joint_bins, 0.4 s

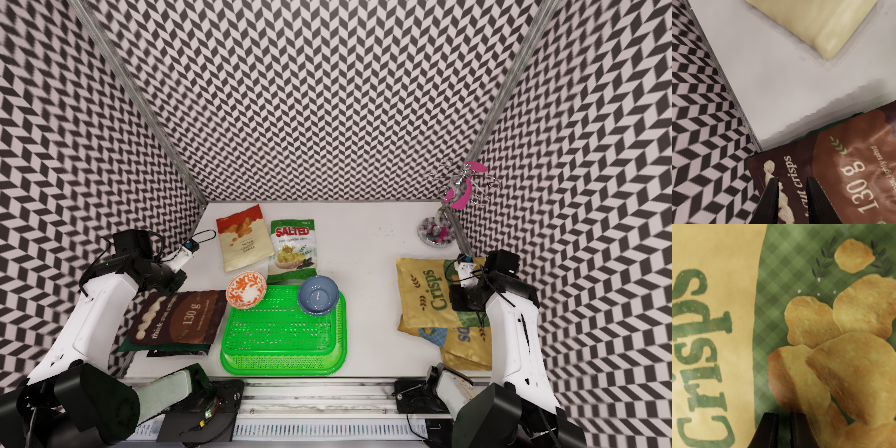R joints -28 64 49 -56 -7 -26, 218 -400 132, 33 -5 -94, -4 -100 4, 6. L joints 22 72 58 -50 0 54, 277 420 162, 41 17 -89, -45 -82 -37, 19. Camera -45 -55 793, 64 1 -77, 0 -100 -1

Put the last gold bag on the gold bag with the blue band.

98 113 107 133 126 124 13 128 128 128 128 128 128 60
